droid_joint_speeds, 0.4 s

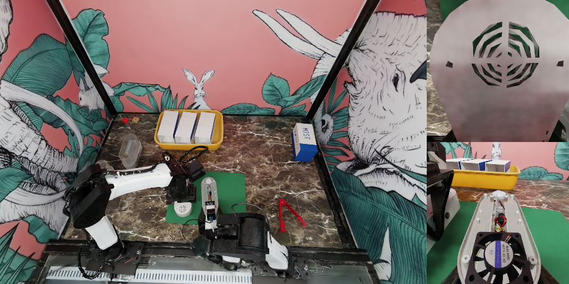R joints 86 120 22 66 73 30, 179 -37 43, 97 17 -16, 17 -98 1, 61. L joints -48 99 66 -56 -1 -58, 196 77 61, -1 0 -100, 15 -99 0, 70. Camera -106 -73 878, 60 5 -80, 8 -100 0

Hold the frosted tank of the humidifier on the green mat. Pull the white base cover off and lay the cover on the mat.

[0.00, 0.00, 0.00, 0.00, 0.00, 0.00, 0.79, 0.00, 0.05, -0.16, 0.18, 0.01, 0.00, 0.70]
